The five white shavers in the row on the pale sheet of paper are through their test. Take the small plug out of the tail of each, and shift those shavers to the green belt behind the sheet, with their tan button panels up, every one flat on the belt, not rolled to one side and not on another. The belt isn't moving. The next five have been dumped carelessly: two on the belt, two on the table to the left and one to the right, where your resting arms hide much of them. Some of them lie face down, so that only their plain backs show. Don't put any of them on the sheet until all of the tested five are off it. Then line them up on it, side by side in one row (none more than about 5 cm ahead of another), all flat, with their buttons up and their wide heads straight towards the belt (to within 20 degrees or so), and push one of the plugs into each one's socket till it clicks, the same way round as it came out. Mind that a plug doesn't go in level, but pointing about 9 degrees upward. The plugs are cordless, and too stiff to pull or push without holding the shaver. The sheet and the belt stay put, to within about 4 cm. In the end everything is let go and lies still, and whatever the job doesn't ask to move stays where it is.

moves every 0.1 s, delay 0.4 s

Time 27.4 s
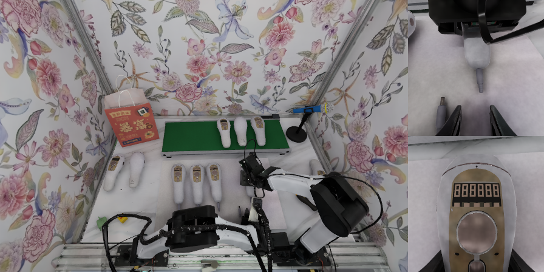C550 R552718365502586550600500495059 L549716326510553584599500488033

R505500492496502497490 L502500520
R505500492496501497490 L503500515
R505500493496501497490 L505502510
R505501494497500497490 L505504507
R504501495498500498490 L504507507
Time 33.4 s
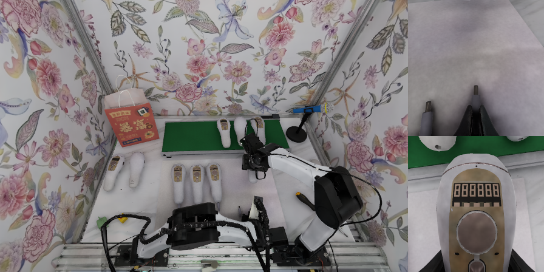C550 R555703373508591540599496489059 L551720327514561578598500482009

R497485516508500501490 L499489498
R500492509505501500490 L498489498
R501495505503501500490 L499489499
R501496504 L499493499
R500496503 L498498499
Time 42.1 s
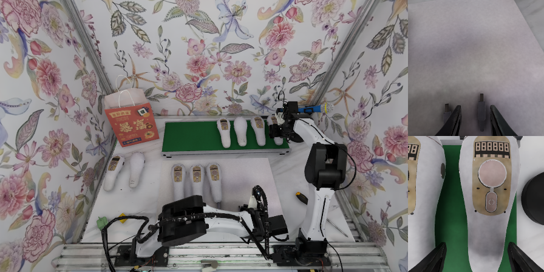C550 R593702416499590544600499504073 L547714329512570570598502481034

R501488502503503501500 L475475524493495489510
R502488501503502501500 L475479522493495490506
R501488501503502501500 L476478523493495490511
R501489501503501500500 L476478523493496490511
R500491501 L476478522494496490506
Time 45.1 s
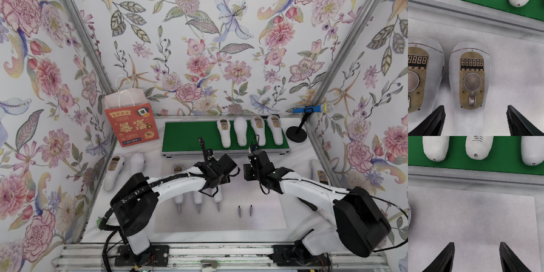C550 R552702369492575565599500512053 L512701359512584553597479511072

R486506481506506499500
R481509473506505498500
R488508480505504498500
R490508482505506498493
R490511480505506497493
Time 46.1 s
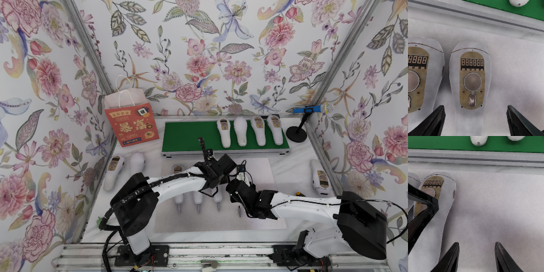C550 R532704348488567573599503514043 L512701359512584553597479511072

R506505502502505494500
R507504505502504494500
R506504505502503493500
R506504504502503493500
R505504504501502494500
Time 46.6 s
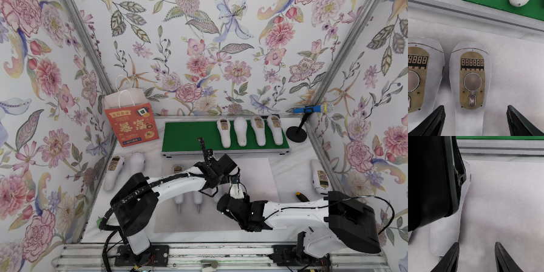C550 R527707340487565575599504514043 L512701359512584553597479511072

R504502502501502496500
R502501501
hold
hold
hold
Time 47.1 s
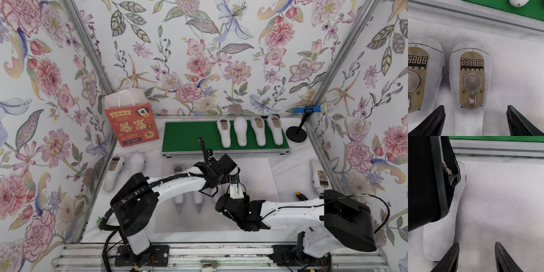C550 R528708341492564576599499511043 L512701359512584553597479511072

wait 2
R498501493500499500491
R496502487500499500491
R490504475501500500495
R486505468
R488505473
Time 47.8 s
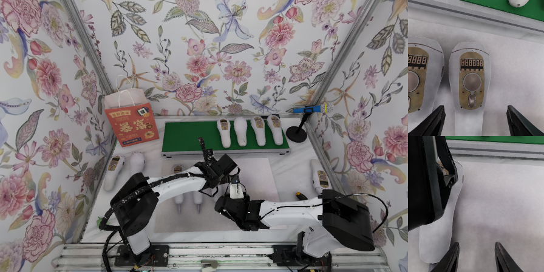C550 R529708341494564577600498510041 L512701359512584553597479511072

R485504477501499500500 L503498502
R487503484503501501500 L502499501
R490504488504502500500
R492503490504501499500
R493502491503501500500
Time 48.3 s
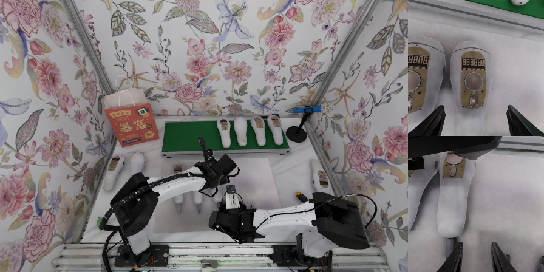C550 R523710331492563577599498512034 L512701359512584553597480510072

R497500494
R497501496
R498501497502501499500
R496502496503500498500
R496502496503500498500
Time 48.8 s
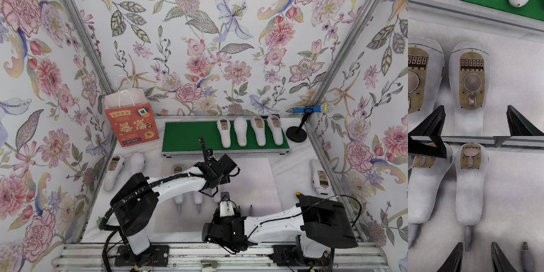C550 R518711327491561579599499512034 L512701359512584553597479510072

R497502496503500498500
R500501498
R502500499
R503500500
R503500500
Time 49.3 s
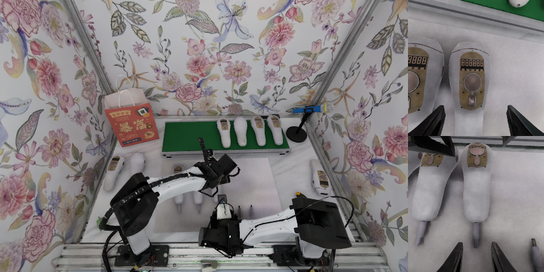C550 R515711325491559580599499512034 L512701359512584553597479511072

R503500500
R503501499
R503501499
R502501499
hold
hold
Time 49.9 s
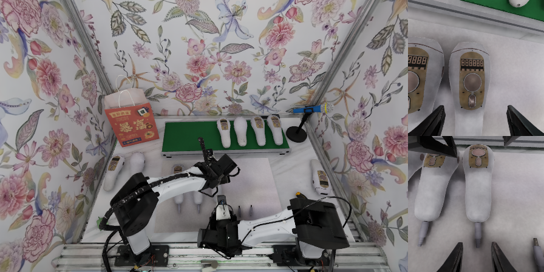C550 R514711325491558581599499511034 L512701359512584553597479511072

hold
hold
R500503503 L500510503
R499506505501500500500 L500520506499501500500
R499510508 L501530506
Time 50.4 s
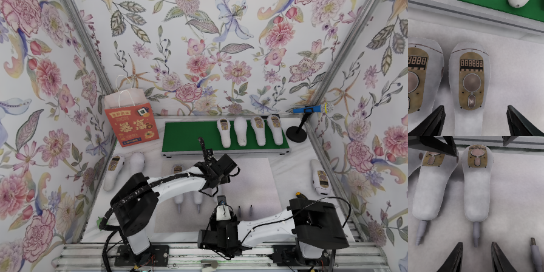C550 R515711325492558581599497511034 L512701359512584554597479511072

R498511510502501500500 L500533504
R500511511 L497531503
R501510510 L498525503
R501508509502500500500 L499519504
R501506507 L499514504
R502508507 L497513503
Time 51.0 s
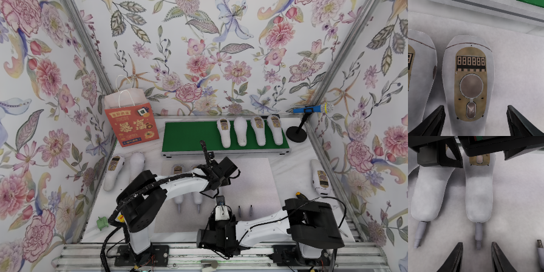C550 R514714326492557582599498511034 L513709360512585552597480510072

R503509507 L497513502
R503510507 L496514501
R503510507 L496515501
R502509506 L495512501
R503508504 L495509501
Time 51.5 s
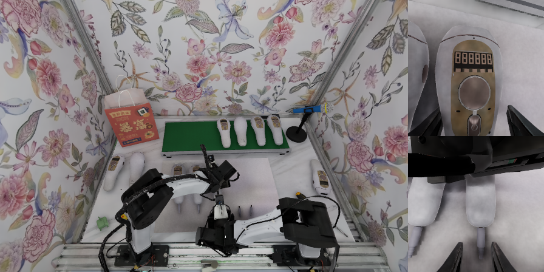C550 R513716328493556583599498510034 L514714360513584552597479510072

R503507503 L495506500500500501496
R504505503 L494506500
R504504503 L494506500
R504504503 L495505500
R504504503 L496503500
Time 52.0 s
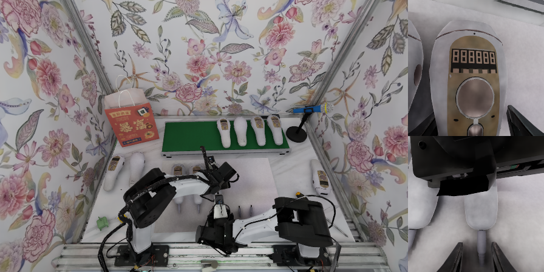C550 R513718329493555583599498510034 L514717361513584553597478510072

R503503502 L498502500
R501502501 L499500500500501500465
L500500500500500500465
L499500500500500501476
L499499500500500500475
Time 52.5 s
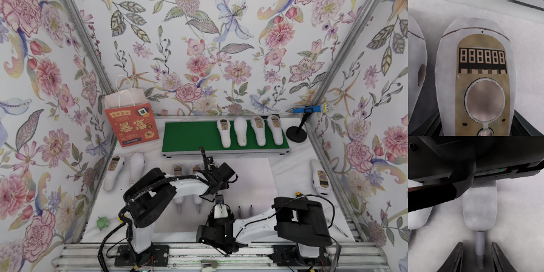C550 R514719330493555583599497510034 L513718360513584553597479510069

L499499500500500500475
hold
hold
hold
hold
